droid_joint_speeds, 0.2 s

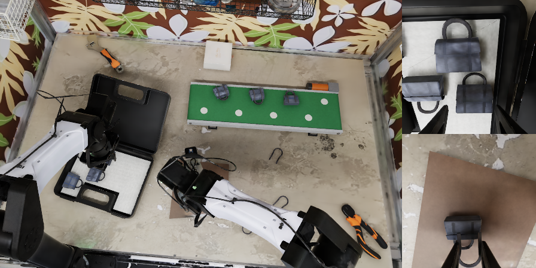R joints 58 110 74 -44 11 43, 223 9 43, 23 4 -97, 25 -97 2, 26. L joints -8 100 61 -49 -5 -85, 300 283 42, 2 9 -100, 97 -24 0, 55. Camera 62 -3 875, 37 2 -93, 8 -100 1

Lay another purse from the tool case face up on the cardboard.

[0.00, 0.03, -0.06, 0.09, 0.01, -0.02, 0.84, 0.00, 0.04, -0.05, 0.09, 0.00, 0.00, 0.43]
